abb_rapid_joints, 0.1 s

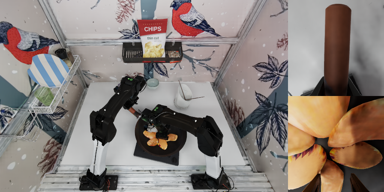R joints 52 114 93 -82 15 -21, 237 -77 95, 5 -32 -95, 96 -24 13, 47. L joints -28 122 126 -91 -20 -80, 390 162 182, 19 29 -94, 80 -60 -2, 31. Camera -119 51 884, 64 0 -77, -1 -100 -1
T_ROB_R: MoveAbsJ [51.9,113.9,93.1,-81.8,15.1,-21.2], vmax, fine, tool0;
T_ROB_R: g_MoveTo 46.9;
T_ROB_L: MoveAbsJ [-28.2,122.2,126.4,-91.4,-20.5,-80.3], vmax, fine, tool0;
T_ROB_L: g_MoveTo 31.3;

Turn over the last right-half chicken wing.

T_ROB_R: MoveAbsJ [52.1,114.4,94.4,-87.3,14.1,-23.3], vmax, fine, tool0;
T_ROB_R: g_MoveTo 47.3;
T_ROB_L: g_MoveTo 24.5;
